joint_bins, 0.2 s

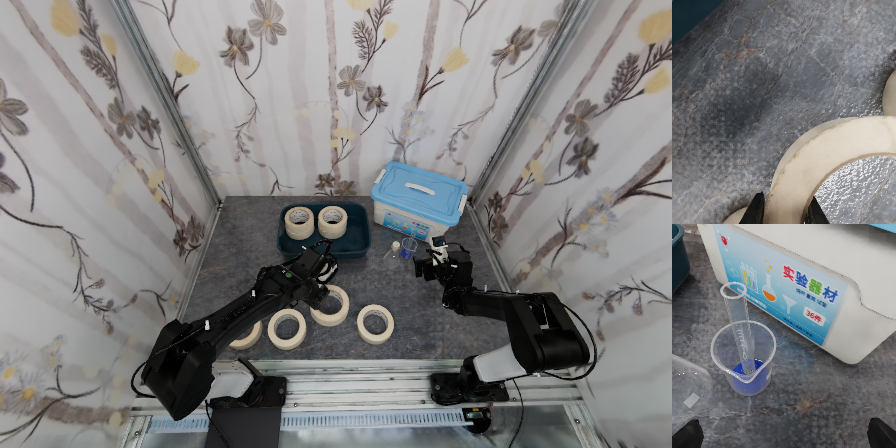R joints 5 86 24 34 -3 -6, 384 -264 97, 88 12 -46, 17 -98 8, 95. L joints -37 76 53 -42 2 1, 243 115 126, 32 -26 -91, -64 -77 0, 23. Camera -125 72 903, 63 -2 -77, -2 -100 0

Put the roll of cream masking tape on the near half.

128 128 128 128 128 128 255 123 126 91 162 128 127 0
